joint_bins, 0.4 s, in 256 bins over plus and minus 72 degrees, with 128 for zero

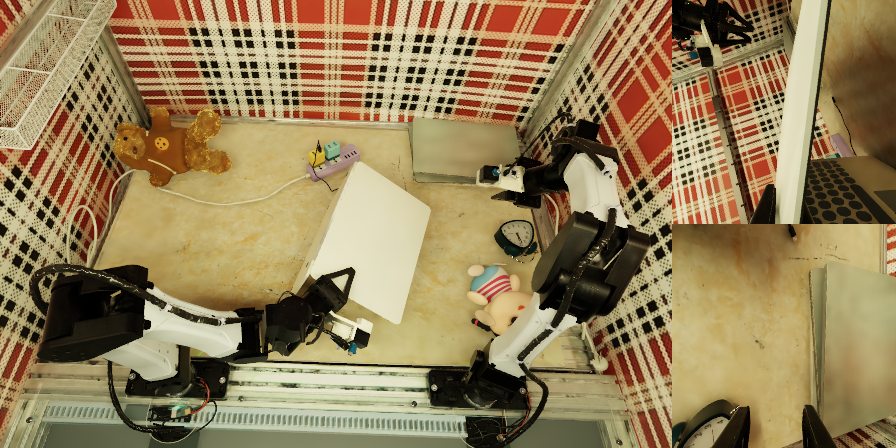R joints -21 103 89 -60 -30 -109, 401 -366 173, 41 39 -83, 91 -6 42, 34. L joints -78 82 23 48 -40 101, 175 -29 173, 77 -63 -15, 8 33 -94, 8. Camera -161 3 892, 53 -1 -85, 3 -100 3

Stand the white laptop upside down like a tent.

128 128 128 128 128 128 92 127 129 128 129 126 128 0
